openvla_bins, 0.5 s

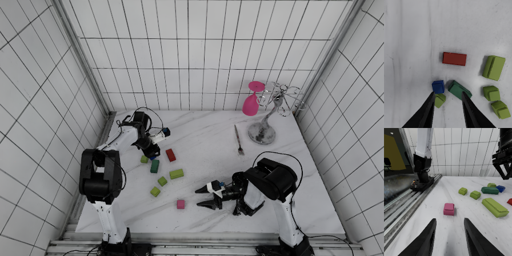R 30 294 843, -99 15 1, -11 -75 65, 50. L -175 109 961, 28 43 86, 53 68 -51, 45. Camera 893, 0 -64 -76

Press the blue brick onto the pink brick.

128 128 128 128 128 128 135 123 123 142 127 127 129 125
